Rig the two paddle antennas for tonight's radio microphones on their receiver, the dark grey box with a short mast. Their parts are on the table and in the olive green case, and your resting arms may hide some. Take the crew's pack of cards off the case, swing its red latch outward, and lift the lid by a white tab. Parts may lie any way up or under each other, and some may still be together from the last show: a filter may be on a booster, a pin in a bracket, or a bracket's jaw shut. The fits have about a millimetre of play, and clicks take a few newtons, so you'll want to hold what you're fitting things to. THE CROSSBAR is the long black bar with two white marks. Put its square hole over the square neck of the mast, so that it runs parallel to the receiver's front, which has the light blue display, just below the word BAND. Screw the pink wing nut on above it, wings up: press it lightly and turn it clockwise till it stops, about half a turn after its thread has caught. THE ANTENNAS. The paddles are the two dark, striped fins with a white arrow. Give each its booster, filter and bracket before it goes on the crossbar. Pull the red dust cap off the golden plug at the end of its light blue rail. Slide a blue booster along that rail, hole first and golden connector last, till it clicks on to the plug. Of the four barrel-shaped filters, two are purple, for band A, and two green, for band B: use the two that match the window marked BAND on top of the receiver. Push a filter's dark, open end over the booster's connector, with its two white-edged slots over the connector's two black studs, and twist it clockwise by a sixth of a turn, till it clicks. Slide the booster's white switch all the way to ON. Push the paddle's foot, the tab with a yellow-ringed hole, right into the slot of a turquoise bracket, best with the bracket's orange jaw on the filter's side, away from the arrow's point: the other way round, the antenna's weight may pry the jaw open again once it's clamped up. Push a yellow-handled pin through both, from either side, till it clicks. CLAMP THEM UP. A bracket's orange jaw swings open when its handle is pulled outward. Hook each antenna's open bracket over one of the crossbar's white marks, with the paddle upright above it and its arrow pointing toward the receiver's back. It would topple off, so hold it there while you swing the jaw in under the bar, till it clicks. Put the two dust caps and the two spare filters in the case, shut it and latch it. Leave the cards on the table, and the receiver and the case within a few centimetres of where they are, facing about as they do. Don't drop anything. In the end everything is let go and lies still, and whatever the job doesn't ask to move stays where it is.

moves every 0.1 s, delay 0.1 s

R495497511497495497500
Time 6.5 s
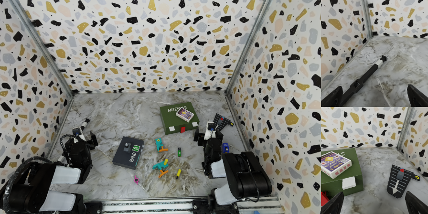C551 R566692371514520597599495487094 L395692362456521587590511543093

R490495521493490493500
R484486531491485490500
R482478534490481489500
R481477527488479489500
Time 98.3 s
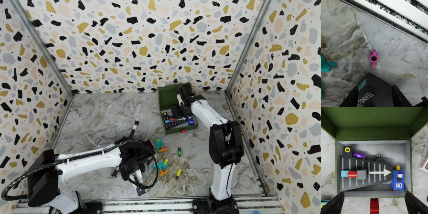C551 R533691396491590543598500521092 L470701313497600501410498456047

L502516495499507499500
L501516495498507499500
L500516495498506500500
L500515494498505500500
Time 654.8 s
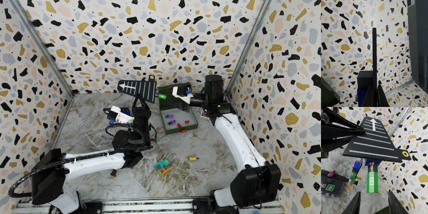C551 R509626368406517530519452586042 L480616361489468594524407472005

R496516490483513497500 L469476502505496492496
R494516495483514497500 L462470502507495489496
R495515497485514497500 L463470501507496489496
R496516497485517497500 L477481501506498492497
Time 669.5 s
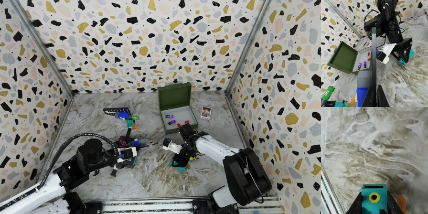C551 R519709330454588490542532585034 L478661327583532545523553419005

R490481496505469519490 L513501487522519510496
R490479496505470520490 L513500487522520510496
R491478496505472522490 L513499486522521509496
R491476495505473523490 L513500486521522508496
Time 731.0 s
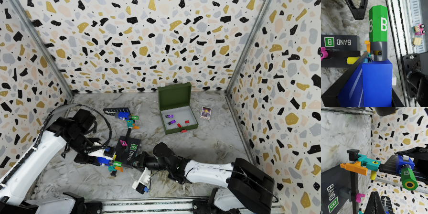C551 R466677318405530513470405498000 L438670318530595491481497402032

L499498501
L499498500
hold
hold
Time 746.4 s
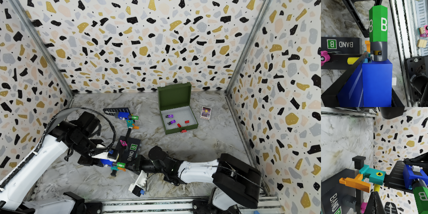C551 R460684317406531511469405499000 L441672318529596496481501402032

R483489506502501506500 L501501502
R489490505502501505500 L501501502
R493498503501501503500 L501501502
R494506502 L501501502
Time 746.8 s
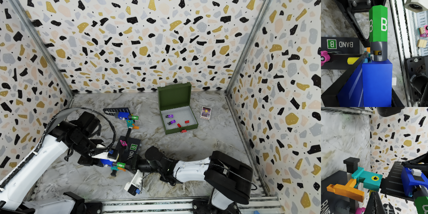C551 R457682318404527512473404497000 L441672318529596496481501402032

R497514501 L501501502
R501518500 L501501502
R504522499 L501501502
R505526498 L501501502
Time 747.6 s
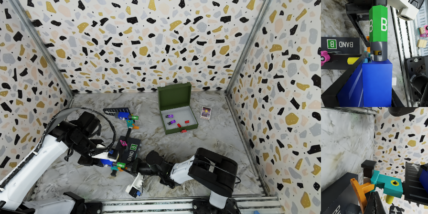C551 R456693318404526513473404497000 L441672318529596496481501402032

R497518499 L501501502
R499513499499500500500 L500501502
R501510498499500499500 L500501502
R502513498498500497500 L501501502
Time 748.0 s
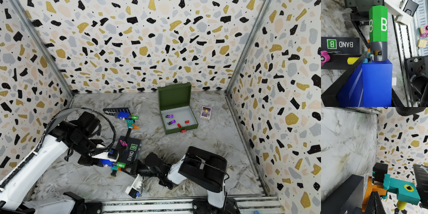C551 R455697319404526513474404497000 L441672318529596496481501402032

R503517498498500496500 L501501502
R504519497497500495500 L498502502500500497490
R505521497497500494500 L496503502499500494490
R505520497497500495500 L497503501499501494490
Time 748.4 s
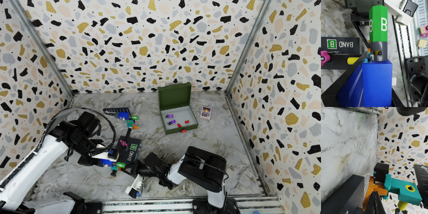C551 R455698319404526513473404497000 L441672318530595496482501402032

R505520497497500495500 L497503501499502493490
R505520497497500495500 L496503501499502493490
R505520497497500495500 L495503500498502491490
R505521497497500494500 L494504500498503490490
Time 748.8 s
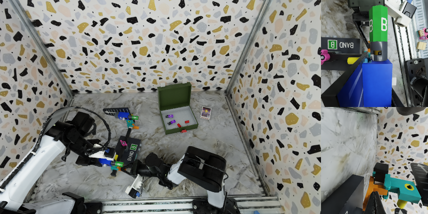C551 R455698319404526513474404497000 L439673318536593495483501401032

R505521497497500494500 L497503499499503492490
R506521496497500493500 L499502499499503495490
R506520496496500493500 L501502499500503497490
R506520497496500493500 L501501498499503498490
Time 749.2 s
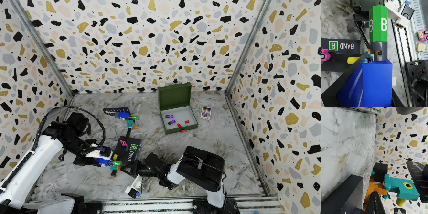C551 R455697319404524513475403496000 L438673318542591494483501401032

R506520497496500493500 L501501498499503498490
R505518497497500494500 L501501498499502498490
R505517497497500493500 L501501498
R505517497497500494500 L501501498
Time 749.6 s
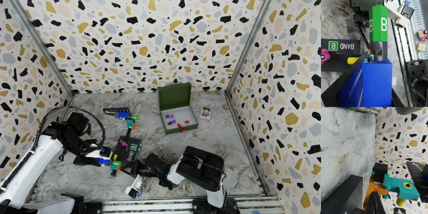C551 R455698319404524513476403496000 L438673318542591494483501402032

R505517497497500493500 L501501498
R505517497497500493500 L501501498
R505517497497500493500 L501501498
R505517497497500493500 L501501498
R505517497497500493500 L501501498
R505517497497500493500 L501501498
R505517497497500493500 L501501498
R506518497496500490500 L500502499499502497490
R508519497495500486500 L500502499499502496490
R510521497494499482500 L499503499498502495490
R511522497494499479500 L498503499498502494490
R510522497495499482500 L499502499498501494490
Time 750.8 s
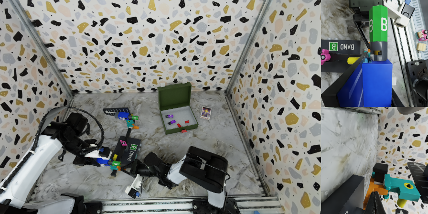C551 R455697319405529513471404498000 L437673318543590493482502402032

R510523498496499485500 L499502498498501495490
R510523498496500488500 L500501498499501496490
R510522498497500489500 L501501498498501497490
R510523498497500490500 L501501498498501497490
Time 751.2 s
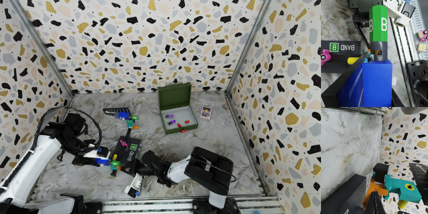C551 R455697319407534512466406499000 L437674319546589493481502402032

R510523498497500490500 L501501498498500497490
R510523498497500490500 L501500498499500497490
R510522498497500490500 L501500498499500497490
R510523498497500490500 L501501498498500497490
R510523498497500490500 L501501498498500498490
R510522498497500490500 L501501498498500498490
R510522498497500490500 L501501498498500498490
R510523498497500490500 L501501498498501498490
R510522497497500490500 L501501498498501498490
R510523497497500490500 L501501498498500497490
R500500500500500500500 L500500500500500500490
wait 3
R504499499
R507497499 L500501501
R509497498 L501501501500500501490
R511498498 L501502500
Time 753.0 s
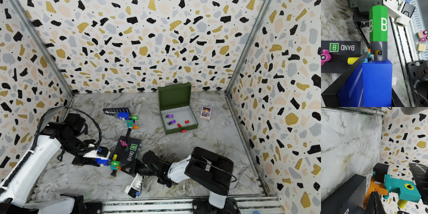C551 R456697318407534512466406499000 L437674319546589493481502402032

R508500499 L501502500500500502490
R506501500 L501503501
R505504500 L501503501
R505506500499500498500 L500502501
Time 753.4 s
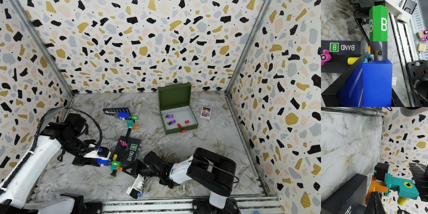C551 R457697318407533512466406499000 L437674318545589494482503402032

R505509500499500496500 L500502501
R505512499498500495500 L500502501
R506513499498500495500
R507516499497501494500
R507516499497501494500 L500502501
R507516500497501494500
R507516500497501494500 L500502501
R507516500497501494500
R507515499497500494500
R507515500497500494500 L500502501
R507515500497501494500
R507515499497501494500
R506516499497501494500
R507515500497501494500
R507515500497501494500
R507515500497501494500
R507515500497500494500
R507515500497500494500
R507515499497500494500
R506515499498501494500
R505516499498501494500 L501501501500500502490
R505517500497501494500 L502501500500500503490
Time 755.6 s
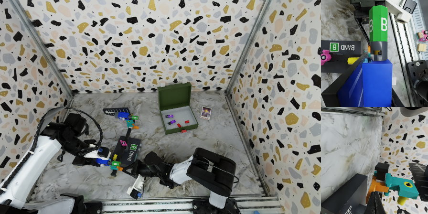C551 R457697317406533512466406499000 L437674318545589494482503402032

R504517501497501494500 L502501500500500504490
R503517501497501494500 L502501500501500504490
R502516501497501494500 L501501500500500503490
R501516502497501494500
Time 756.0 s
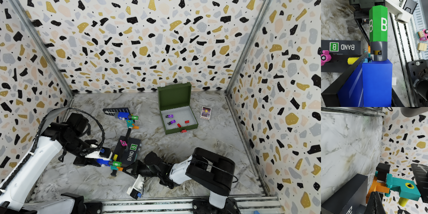C551 R457698317406533512466406499000 L438673318542591495481503402032

R501515502497501494500
R501515502498501494500
R501514502498501494500
R501514502498501494500
R501514502498501494500
R501514502498501494500
R501514502498501494500
R501514502498501494500
R501514502498501494500
R502514502498501494500
R502514502498501494500
R502514501498501494500
R502514501498501494500
R502514502498501494500
R502514502498501494500
R501510501498501496500
R501507501499501497500
R501504500499500498500 L499501501
R500501500500500499500 L499501501499500500490
hold
R500499500 L499501501499500500522
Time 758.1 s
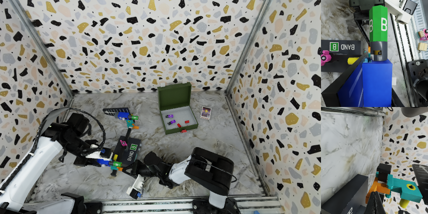C551 R457698318406534512466406499000 L438673318541591495481503402032

R500496500 L499501501499500500522
R500496500 L499501501499500500520
R499492501 L499499496
R499491502 L499496493
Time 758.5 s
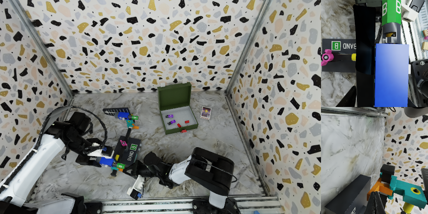C551 R457700317407536511464407500000 L438675321541591496482504402052

R499491502 L499497493
R498491502 L499497493
R498491501 L500497493
R498492502 L500497494
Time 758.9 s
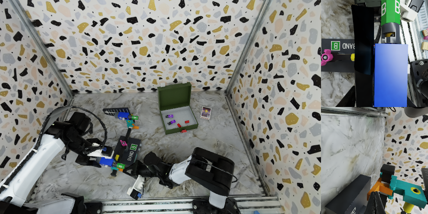C551 R457700317407536511464407500000 L438675320541591495482503402052

R498492502 L500497495
R497492502502500503500 L501497497
R497492502502500503500 L501497499
R497493502501500503500 L501498501
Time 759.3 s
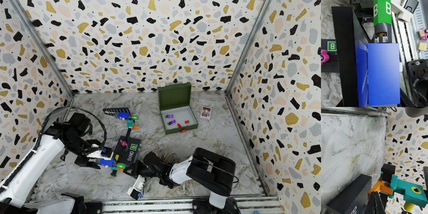C551 R458700317408537511463407501000 L438674319541591493481501402052

R497493501 L501498502
R497493502 L501498502
R498494502 L501499502
R498494502 L500498502
R497494501 L500499502
R497494501 L500499502
R497494501 L500499502
R498494501 L500499502
R498494501
R498494501
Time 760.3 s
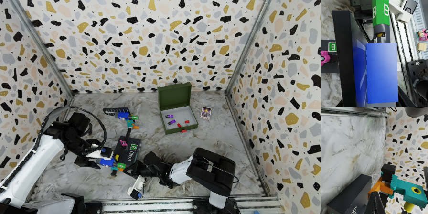C551 R458700317408537511463407501000 L438674319541591493481501402052

R498494501
R498495501
R498495501
R498495501
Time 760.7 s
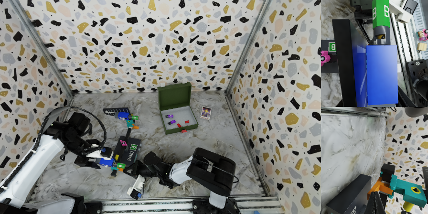C551 R458699317408537511463407501000 L438674319541591493481501402052

R498497500
R499498500
R499498500
hold
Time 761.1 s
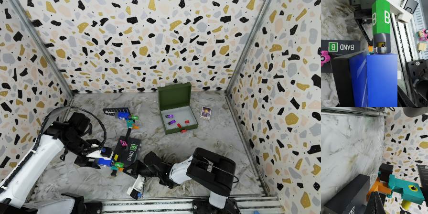C551 R457699317407536512464407500000 L438674319541591493481501402052

hold
hold
hold
hold
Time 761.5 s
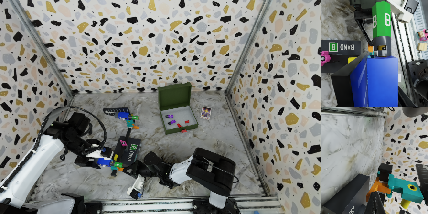C551 R457699317407535512465407500000 L438674319541591494481502402052

R510497498 L498496499
R521493497 L495492498
R534489496499501500540 L491483498503499500500
R543485498499502500540 L488478496504500499500
R539484511495508501530 L485471497509500498500
R533488521490513501505 L484467498513501497500
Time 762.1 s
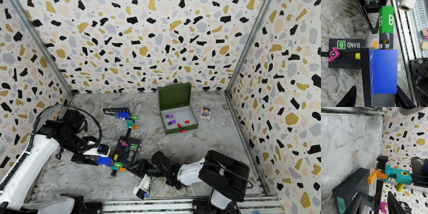C551 R466694318407534514466406502040 L436668321543591500483508402053

R526495529486517501500 L485468501515499498500
R524499532483519501500 L486470502514496499500
R522499533483521502500 L486477511515494500500
R521496536483523503500 L485481520517492501500
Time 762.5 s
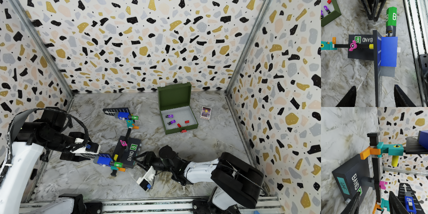C551 R473691327409533525470406517043 L430657323543588519487527405053

R520491537484523505500 L485487525518493502500
R519487540485524507500 L485488531520493503500
R519484541486524508500 L489492525515495502500
R519484540487524509500 L493498518509497502500
